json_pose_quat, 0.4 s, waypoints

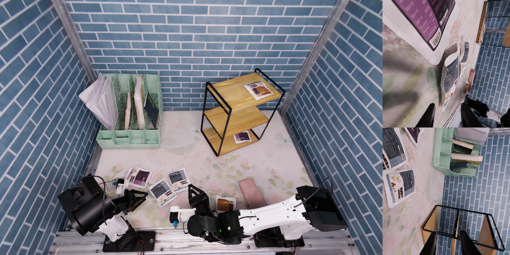R 143 55 181, 89 37 -27, 24 12 96, 29. L 170 266 40, 44 -77 -46, 25 -39 89, 30. Camera -141 80 898, 64 -4 -77, -3 -100 2
{"right": {"position": [0.143, 0.055, 0.181], "rotation": [0.343, 0.435, 0.666, 0.500], "gripper": 0.029}, "left": {"position": [0.170, 0.266, 0.040], "rotation": [0.504, 0.824, 0.228, 0.126], "gripper": 0.030}}

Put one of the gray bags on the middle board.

{"right": {"gripper": 0.030}, "left": {"position": [0.177, 0.254, 0.017], "rotation": [0.501, 0.826, 0.223, 0.129]}}
